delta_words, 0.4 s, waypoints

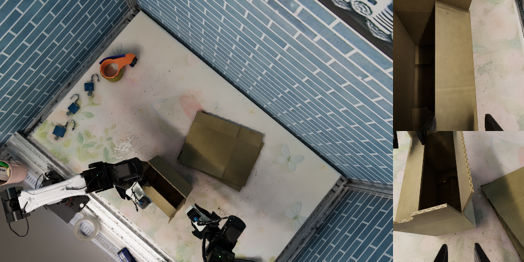R -6 1184 -192, -54 62 57, 73 1 69, 23. L -192 1191 -120, 45 82 -36, -70 8 -71, 47. Camera 1355, 0 100 8, 100 0 0

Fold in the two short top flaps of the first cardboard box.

R right 0 tipaway 0 open 1 L right 8 down 1 away 8 tipaway 3 ccw 2 tipright 1 close 47
